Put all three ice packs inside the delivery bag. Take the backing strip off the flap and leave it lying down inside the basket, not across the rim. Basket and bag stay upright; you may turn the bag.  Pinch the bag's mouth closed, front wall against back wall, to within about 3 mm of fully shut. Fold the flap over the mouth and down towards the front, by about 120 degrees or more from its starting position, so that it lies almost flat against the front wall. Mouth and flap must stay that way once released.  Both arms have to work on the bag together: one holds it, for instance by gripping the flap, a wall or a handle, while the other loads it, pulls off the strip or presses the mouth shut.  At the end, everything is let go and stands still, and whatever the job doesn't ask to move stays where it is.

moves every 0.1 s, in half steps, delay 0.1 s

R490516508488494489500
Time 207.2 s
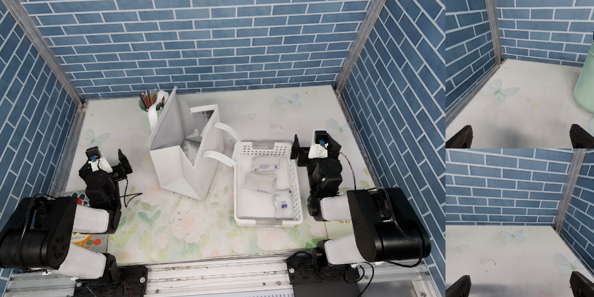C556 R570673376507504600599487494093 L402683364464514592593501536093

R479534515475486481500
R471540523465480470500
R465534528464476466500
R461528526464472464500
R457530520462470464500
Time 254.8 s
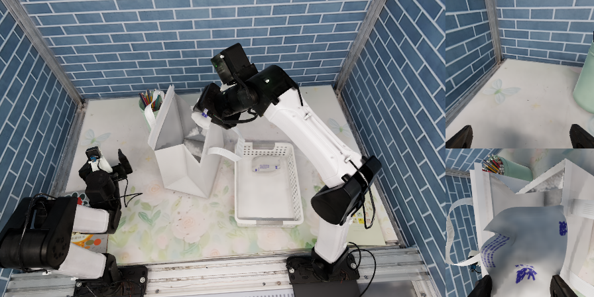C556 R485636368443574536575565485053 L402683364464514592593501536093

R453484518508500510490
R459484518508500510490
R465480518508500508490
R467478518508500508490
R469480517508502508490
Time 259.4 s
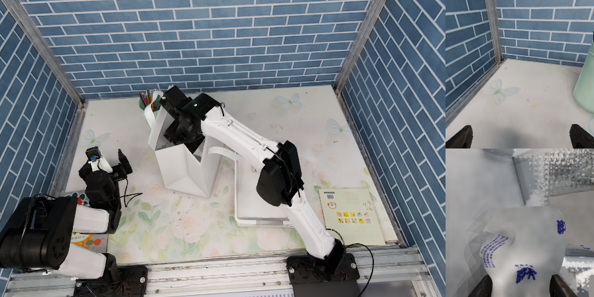C556 R463680370464591519580541456052 L402683364464514592593501536093

R505574484490488490490
R505570484490488492490
R505564482492488492490
R505564482492488492490
R507556482492490492490
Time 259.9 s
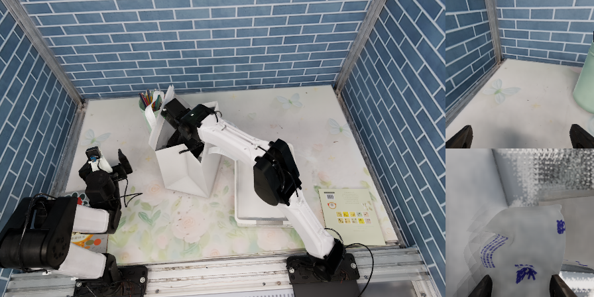C556 R463692369467593515584536459052 L402683364464514592593501536093

R509550482492492492490
R513542481490494492490
R515540479490494492490
R517538477490494492490
R517540477488496491490
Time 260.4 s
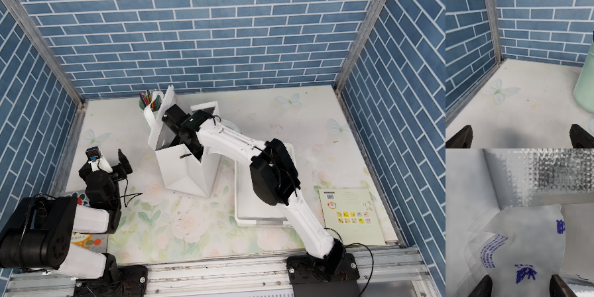C556 R462698369468594514586534462052 L402683364464514592593501536093

R517536477488496491490
R521536475488496489490
R521534475488496489490
R521532475488496489490
R521528475488498489490
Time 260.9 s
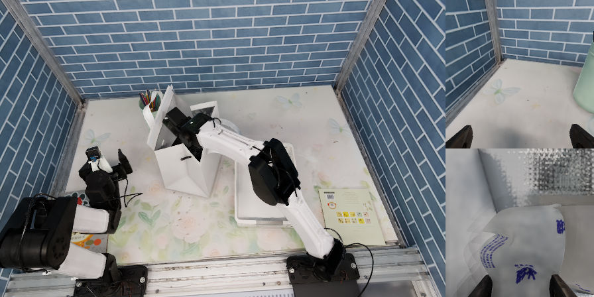C556 R462701369468594514586535463052 L402683364464514592593501536093

R521528473486498489490
R521526473486498489490
R521526473486498489514
R521526475488498489514
R521524477488498489512
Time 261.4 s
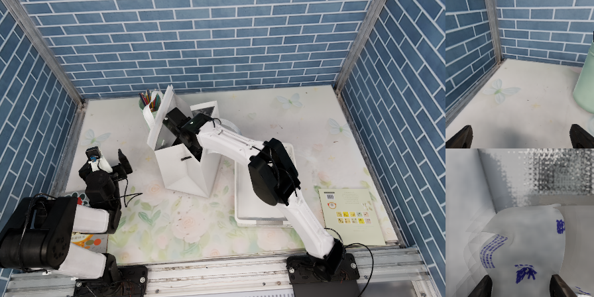C556 R463702368469594512587533463058 L402683364464514592593501536093

R513514487492500494500
hold
R498498502
R496496504
R496496506
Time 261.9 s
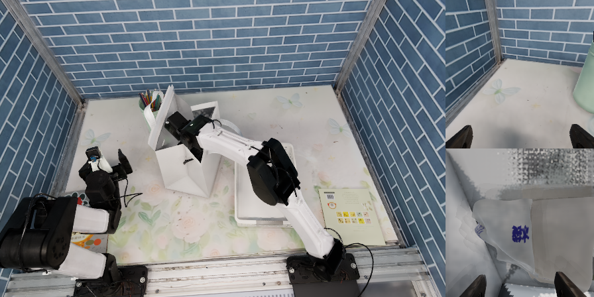C556 R466705365473596507588528462064 L402683364464514592593501536093

R496496506
R496496506
R496496504
R496496504
R496496504
R496496504
R498496502
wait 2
R506472498498508498500
R514446495496516496500
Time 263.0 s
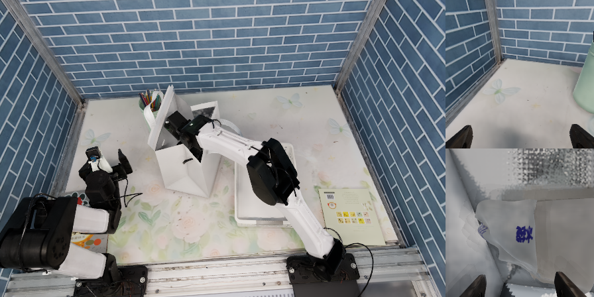C556 R465704366473596507588528462064 L402683364464514592593501536093

R512420501498518498478
R512408505502518500478
R514430505502514500487
R516436503504512500500
R516430505508510502500
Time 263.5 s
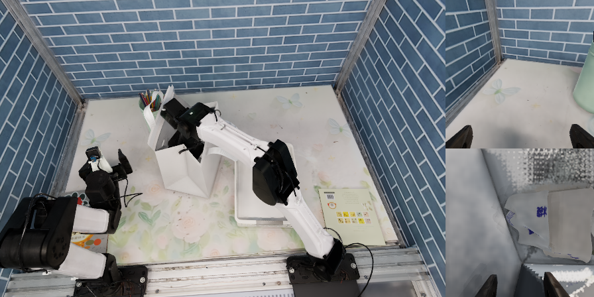C556 R464691367470595511584531456043 L402683364464514592593501536093

R512416511512510507500
R503396514517508515500 L502490508492492500460
R497384512519506519500 L501478516482484499460
R493372512521504523500 L501466522476478497478
R497344514522506533500 L505434516480476499500
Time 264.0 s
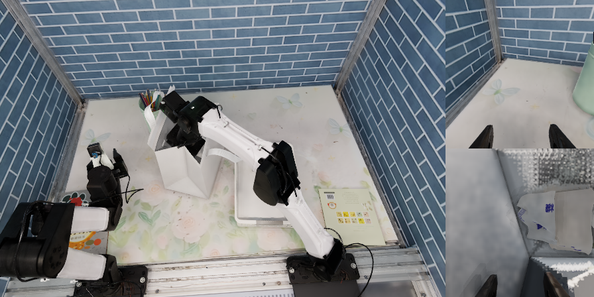C556 R463682369467593516581536454043 L404680366462515591592501538053

R501328512522506539500 L510428502476476499500
R506358506516504533500 L506460490476482501500
R512352507512504539500 L507450476478484501500
R522352509508506544500 L514444465476486503500
R533342512506504550500 L524414451480488503500
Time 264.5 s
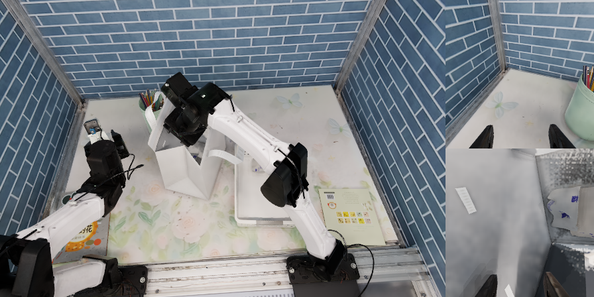C556 R462663370453585523573552456043 L408662369456520587589502545053

R541330516507504554500 L531390441484492501500
R557334525516502549460 L534404425482496501500
R565348529522502541460 L540424418476502503500
R577390526527502523480 L546458424472508503500
R583422522531500511500 L547480436472512503500
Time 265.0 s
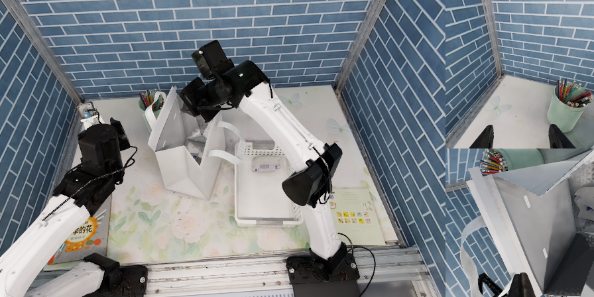C556 R473638376435570530555571456000 L420637360460522589591501541053

R587442518532500501500 L547496446472514503500
R563448513530498501500 L530506461476508503500
R565460513532500496500 L534504464480512503500
R574476509535500488500 L546504464480514503500
R590490508535502482500 L562502461480520503500
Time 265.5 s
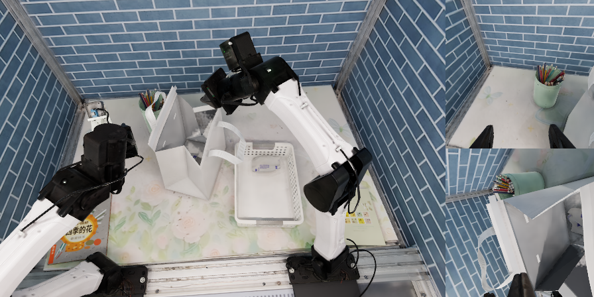C556 R486635379437568538556574463000 L431633352472533590596504528053

R596492512537504480500 L566500459480522503500
R596496512539502478500 L558506457480520503500
R588502512537502476500 L554510456478520503500
R582512510535500474500 L554510460480520505500
R580520508533500472500 L558508463482522505500
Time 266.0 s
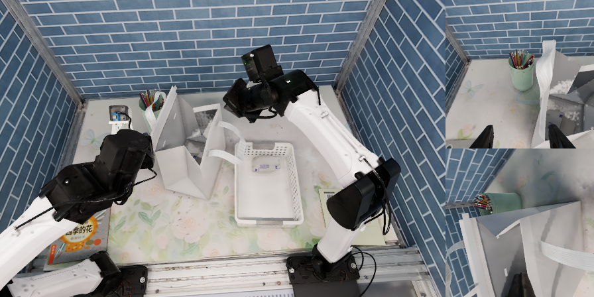C556 R503642379448572546567567470000 L447632344489542590599506509053

R580526506531498471500 L560508465484522507500
R558504507527500479500 L537506476490514506500
R554506507527498481500 L513506485492506504500
R552514504525496479500 L496504492
R562536499523496475500 L492500496
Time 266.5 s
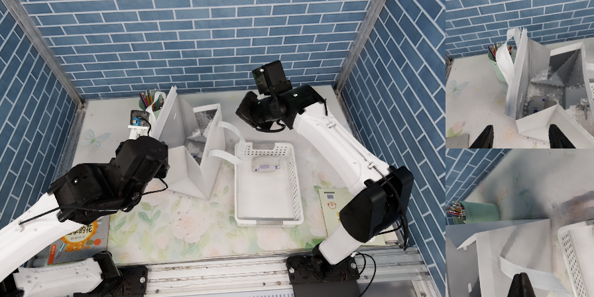C556 R514652378460576551578558476000 L457633340499548588600509496053

R562544499523496473500 L494498496
R556546501523494473500 L494498498
R550540500525492475500 L494498498
R536542502525490479500
R524546499523486483500
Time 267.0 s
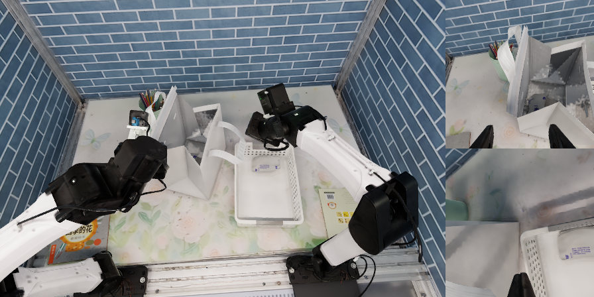C556 R523668374471581551588543482000 L456633339499549587600509496053

R516548499523484485500
R510524504520488491500
R504516502518490493500
R500506502516492497500
R502516496512494497500
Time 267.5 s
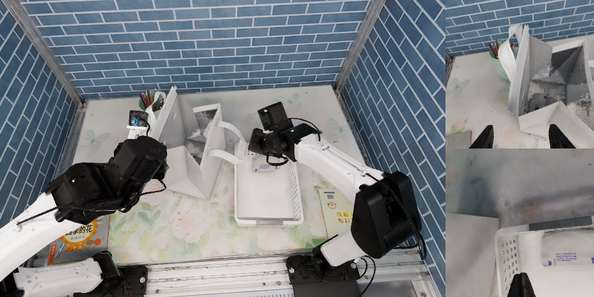C556 R525680372474582551593536490000 L456633339498549587599509496053

R502518492508494496500
R502512494508494496500
R500508496508496496500
R500508498508496498500
R502510496506496498500
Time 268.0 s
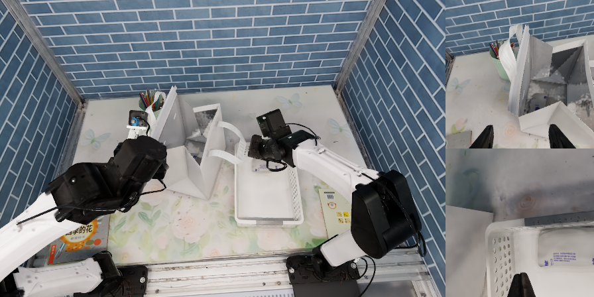C556 R525685370474583550594533493000 L456633339498549587600509497053

R504510498506498498500
R502512498506498498500
R502512496504498498500
R502510498
R502504500
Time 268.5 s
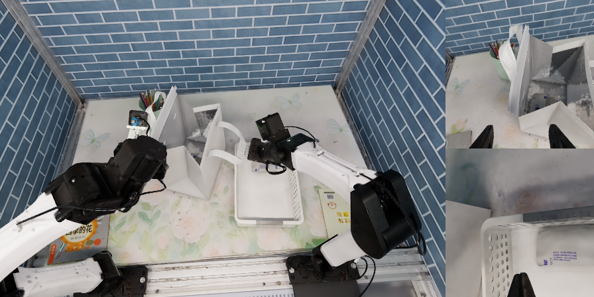C556 R525688369474583549594533494000 L456633339498549587600509497053

R502504500
R504502500
hold
R504502500
hold
R502496502
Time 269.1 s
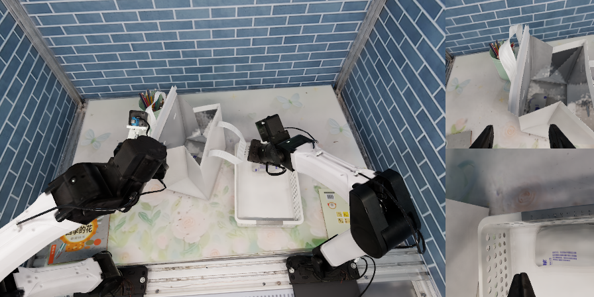C556 R525689369474583549595532495000 L456633339498549587600509497053

R502492502
R500492502
R500492500
R500492500
R500492500
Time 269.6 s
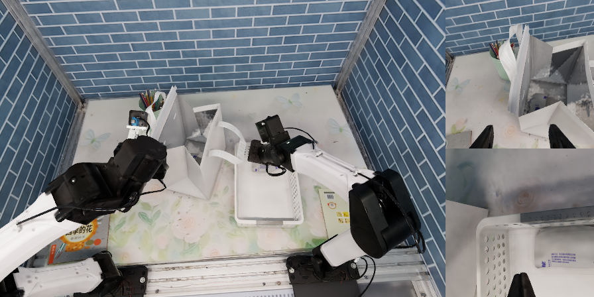C556 R525689369475583550595532495000 L456633339498549587600509497053

R500494500
hold
hold
hold
R489524516504498502500
R477546531508498506500
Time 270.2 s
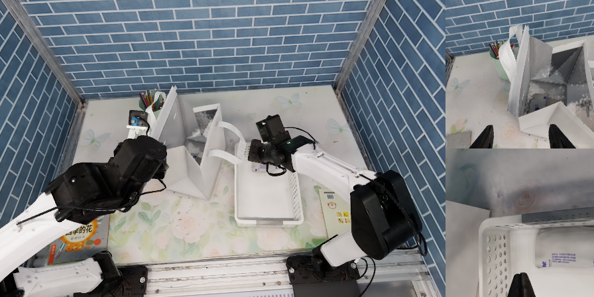C556 R525688369474582551595532496000 L456633339498549587600509497053

R476550533508496506500
R477568531
R477568529500498504500
R481552523
R481552519
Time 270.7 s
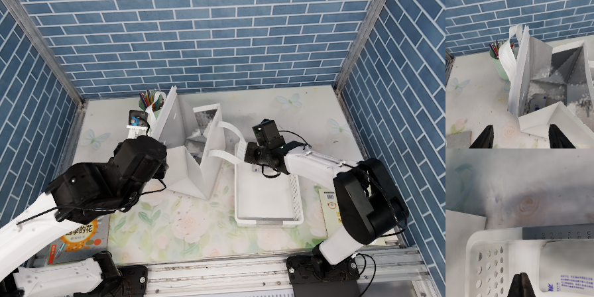C556 R523698374473580553594533497000 L456633339498549587600509497053

R483548515
R485544513
R488548507
R490544504
R492542504
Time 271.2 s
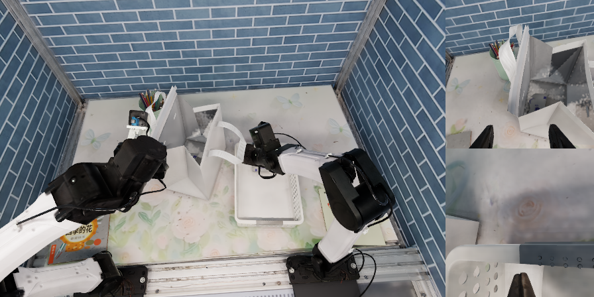C556 R521704377473580554594534498000 L456633339498549587600509497053

R494542498494498502500
R496540496494498500500
R498538494492498500500
R498540490492498500500
R500540490490498500500
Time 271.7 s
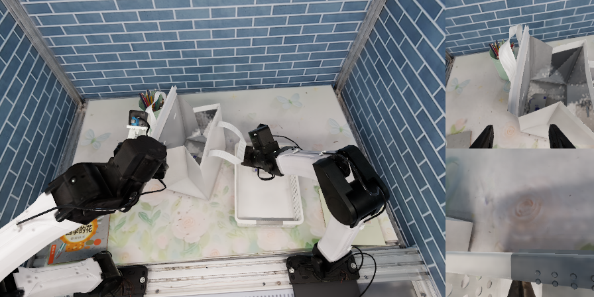C556 R521708377473580554594534498000 L456633339498549587600509497053

R500538490492498500500
R498532492492498500500
R498528492494498500500
R498526494494498500500
R498526494494498500500
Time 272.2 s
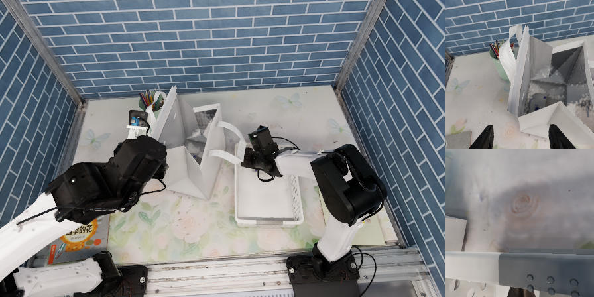C556 R521710377473580553594533497000 L456633339498549587600509497053

R498526492492498500500
R498526492492498500500
R498522492494498500500
R500512496
hold
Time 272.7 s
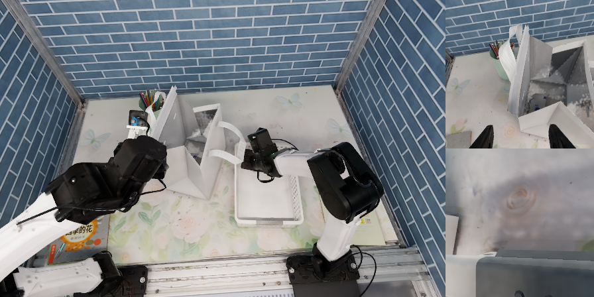C556 R521713376474582551595532497000 L456633339498549587600509497053

hold
R506498496
R514498491502498502500
R523496483
R527490479
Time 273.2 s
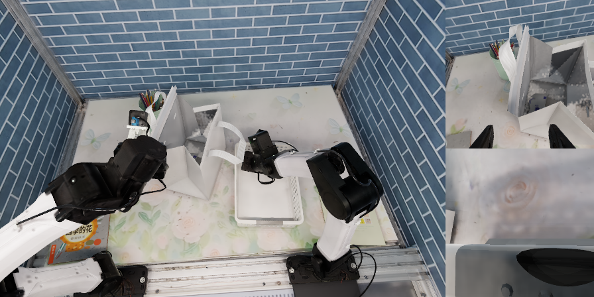C556 R521714375472582550594533498000 L456633339498549587600509497053

R531488475
R533488474500502500500
R529488471
R529488469500504498500
R528488465
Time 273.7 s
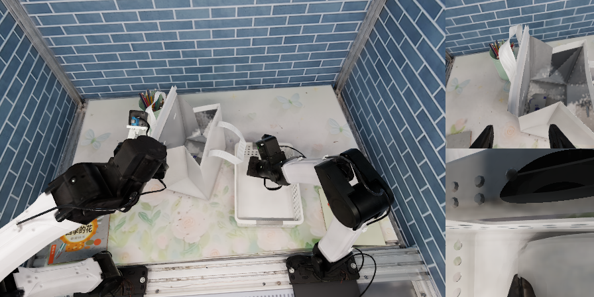C556 R526714369471582550594534499000 L456633339498549587600509497053

R526490465
R519490475
R517490479
R517490481
R517490479
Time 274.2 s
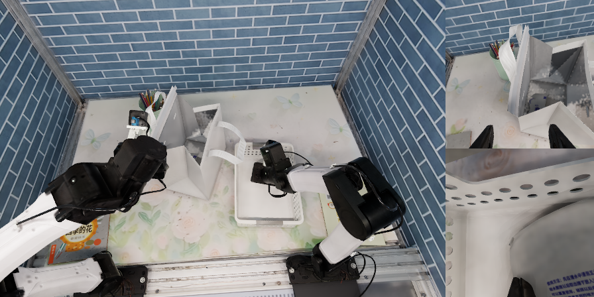C556 R528714363471582549594534499000 L456633339498549587600509497053

R515490485
R513488487
R515488489
R517488485
R517490485
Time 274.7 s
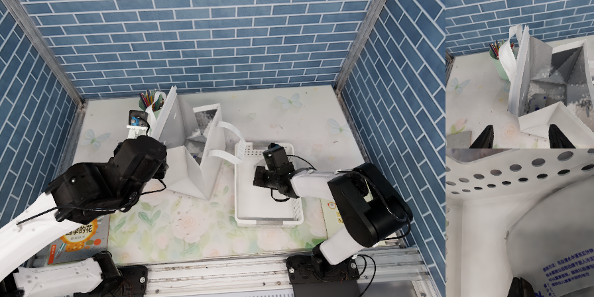C556 R530714360471582549594534499000 L456633339498549587600509497053

R515490487
R510490492
R510488498
R508488502
R508488502
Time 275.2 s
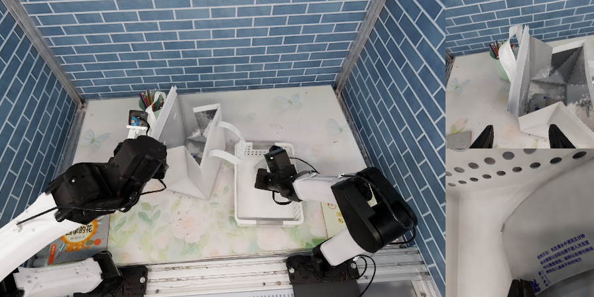C556 R531714358471582549594534499000 L456633339498549587600509497053

R508488500
R508490500
R506494500
hold
R502504498
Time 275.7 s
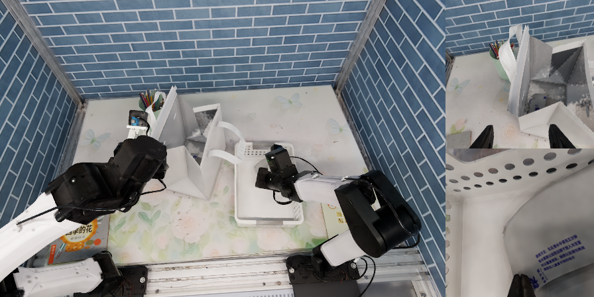C556 R532712359472581551594534499000 L456633339498549587600509497053

hold
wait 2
R503494486492504496500
R505486474484510491500
R507454482484520491540
R502420498490528494540
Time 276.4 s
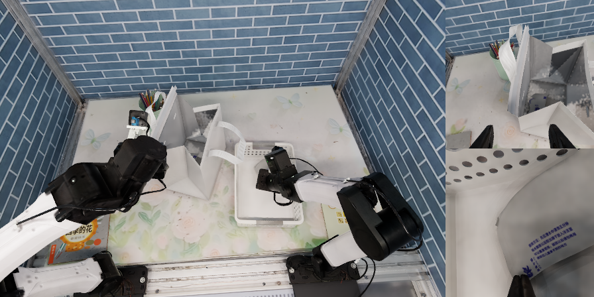C556 R533712356476584548595531494007 L456633339498549587600509497053

R499410512492538494540
R504422510490544494540
R512452503482550489540
R518470495479554487527
R518482495477556487512
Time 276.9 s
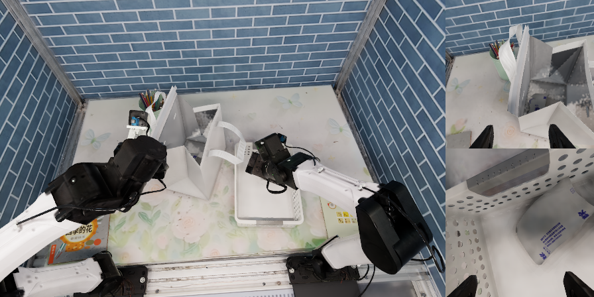C556 R531696359488586549592529472084 L456633339498549587600509497053

R516486495477556487505
R516488497479556487500
R516488499481554487500
R516492497479554487500
R514492495479554485500
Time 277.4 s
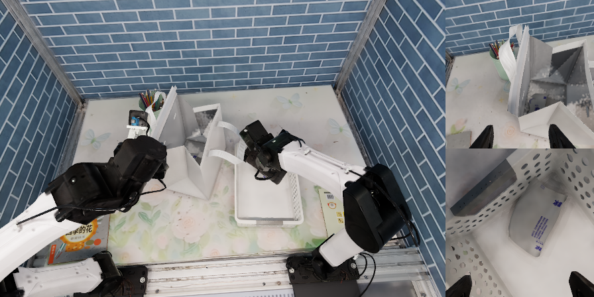C556 R532692360507592539579519441091 L456633339498549587600509497053

R512494493479554485500
R510496490477554487500
R512500493481544487500
R512502495484534489500
R510502498488524489500
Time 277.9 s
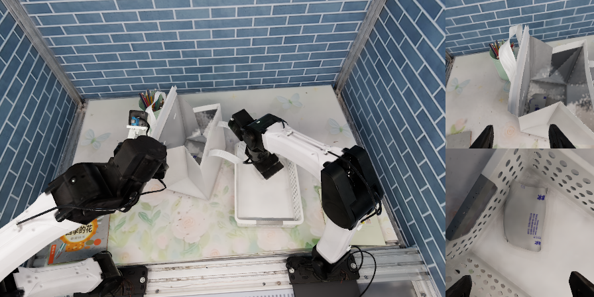C556 R531691362520595526558510419091 L456633339498549587600509497053

R508500502490520492500
R504500508492516492500
R506502502494510492500
R508504498494506492500
R510504494494504492500
